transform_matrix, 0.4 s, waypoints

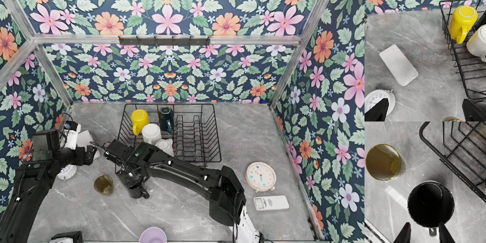R 230 123 156, 24 29 -93, 69 -72 -5, 34. L 320 310 208, 74 -10 -67, -14 -99 0, 93. Camera -115 -57 900, 63 -1 -78, -1 -100 1
right matrix: 0.685 0.689 0.237 0.230 0.625 -0.723 0.295 0.123 0.374 -0.054 -0.926 0.156; gripper: 0.034
left matrix: 0.663 -0.138 0.736 0.320 -0.093 -0.990 -0.102 0.310 0.743 -0.001 -0.669 0.208; gripper: 0.093

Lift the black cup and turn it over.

right matrix: 0.661 0.735 0.153 0.217 0.691 -0.675 0.259 0.145 0.293 -0.065 -0.954 0.134
left matrix: 0.598 -0.217 0.771 0.321 -0.132 -0.976 -0.173 0.337 0.790 0.001 -0.613 0.216
